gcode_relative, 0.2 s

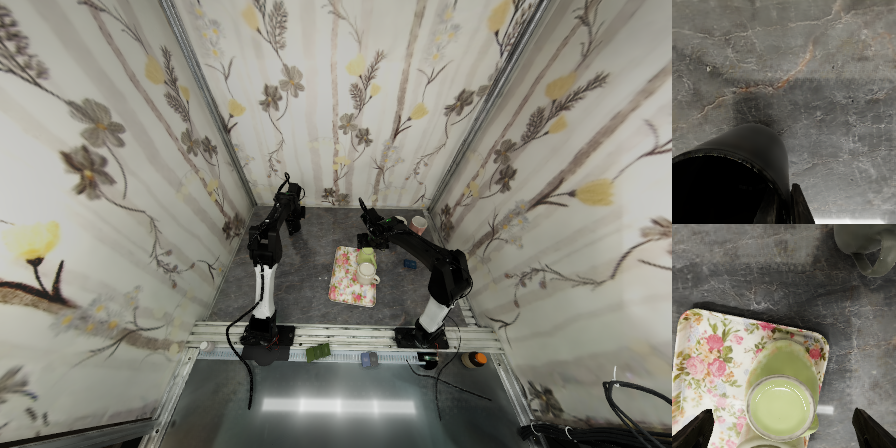R 355 -115 142, 33 5 -94, 6 -100 -3, 92. L 545 251 116, 41 -1 -91, 1 -100 2, 6. Camera -148 49 877, 65 0 -76, 1 -100 2

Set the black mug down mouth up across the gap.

T1 G91 G1 X0.1 Y0.4 Z0.6 A0.1 B0.1 C-0.1 S92.6
T2 G91 G1 X-2.4 Y0.2 Z-7.0 A0.1 B0.9 C0.0 S0.0
